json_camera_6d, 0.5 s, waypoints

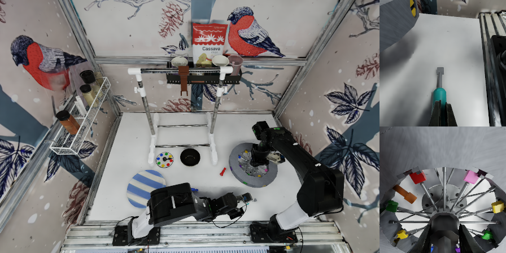R 330 179 845, -2 62 79, -14 78 -61, 32. L 262 375 805, 84 13 52, 26 76 -60, 3. Camera 894, 1 -63 -77
{"right": {"position": [0.330, 0.179, 0.845], "rotation": [0.990, 0.125, -0.070, -0.142, 0.778, -0.613], "gripper": 0.032}, "left": {"position": [0.262, 0.375, 0.805], "rotation": [0.475, -0.642, -0.602, 0.258, 0.756, -0.602], "gripper": 0.003}}

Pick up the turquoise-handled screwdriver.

{"right": {"position": [0.330, 0.179, 0.845], "rotation": [0.990, 0.125, -0.069, -0.141, 0.776, -0.615], "gripper": 0.000}, "left": {"position": [0.263, 0.379, 0.811], "rotation": [0.468, -0.644, -0.605, 0.258, 0.754, -0.604], "gripper": 0.000}}
